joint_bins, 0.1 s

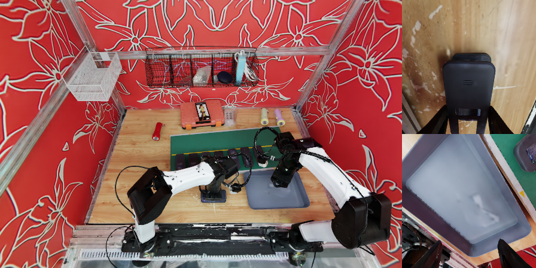R joints 13 82 65 -75 1 -42, 222 -259 121, -2 -1 -100, 81 -59 -1, 68. L joints -56 106 74 -57 0 35, 185 26 47, 0 -1 -100, -100 1 0, 47. Camera -99 63 864, 61 2 -79, 0 -100 -2

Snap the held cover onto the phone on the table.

128 128 128 128 128 128 190 128 128 128 128 128 128 7
